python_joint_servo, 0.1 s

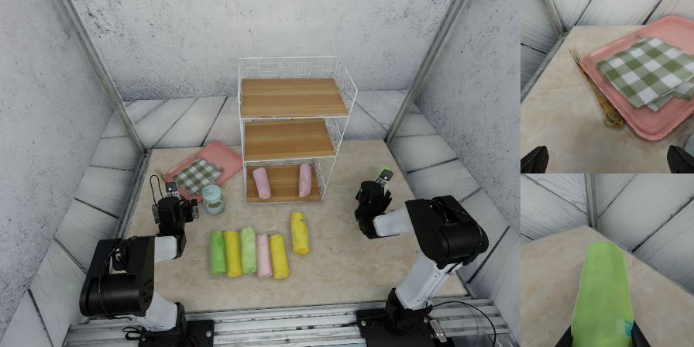R joints 6 102 32 49 42 15, 410 -380 97, 75 -61 -27, -63 -77 -1, 35. L joints 1 89 26 36 -11 1, 393 348 85, 87 21 -44, 19 -98 -10, 93. Camera -117 77 830, 64 -3 -76, -6 -100 0
right.servo_j([0.097, 1.777, 0.565, 0.847, 0.741, 0.255])
right.gripper.move(0.035)
left.servo_j([0.026, 1.546, 0.456, 0.620, -0.196, 0.013])
left.gripper.move(0.093)

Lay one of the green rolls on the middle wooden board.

right.servo_j([0.207, 1.594, 0.501, 0.703, 0.829, 0.291])
right.gripper.move(0.000)
